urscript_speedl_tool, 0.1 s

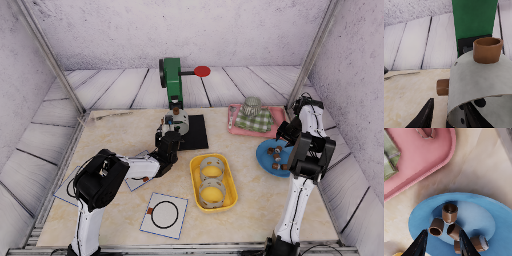R 394 803 600, -15 98 11, 77 19 -61, 39. L -127 725 630, -17 15 97, 97 17 14, 37. Camera 875, -1 76 65, 100 2 0

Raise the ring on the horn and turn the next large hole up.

speedl(in_tool([-0.018, 0.007, 0.012, -0.01, -0.08, 0.00]), a=5) # right
rq_move(140) # right
speedl(in_tool([0.000, 0.000, 0.000, 0.00, 0.00, 0.00]), a=5) # left
rq_move(147) # left
